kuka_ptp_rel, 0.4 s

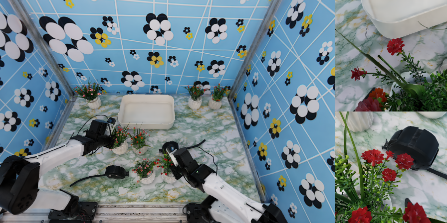R joints 40 54 26 -25 4 1, 203 -151 73, 50 32 -81, 60 -80 5, 45. L joints -19 83 42 -13 -4 0, 338 193 71, 57 -14 -81, -31 -95 -5, 44. Camera -101 -96 873, 62 -1 -78, 2 -100 3

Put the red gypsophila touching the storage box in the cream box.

R: PTP_REL {A1 -0.10, A2 0.22, A3 0.01, A4 -0.06, A5 0.02, A6 0.38}
R: GRIP(39.1)
L: PTP_REL {A1 -0.04, A2 0.17, A3 0.02, A4 0.14, A5 -0.01, A6 0.02}
L: GRIP(39.6)
